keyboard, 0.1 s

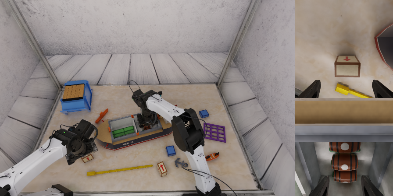R -4 803 500, -1 100 3, 96 0 28, 54. L -310 775 332, -15 96 23, 86 1 52, 80. Camera 865, 0 75 66, 100 1 0

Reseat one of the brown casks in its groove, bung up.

R> f2 s1
